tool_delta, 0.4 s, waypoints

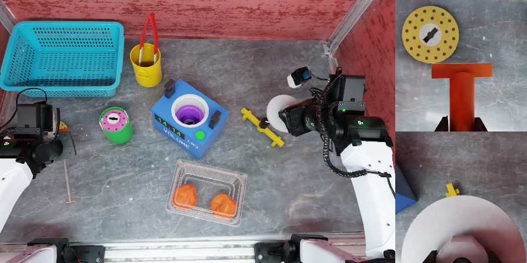R 275 645 337, -23 80 56, 92 0 38, 36. L -327 748 267, -12 91 39, 96 0 29, 18. Camera 851, 5 92 39, 100 -6 0

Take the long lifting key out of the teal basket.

R501500500499499500490 L470516530488503526482
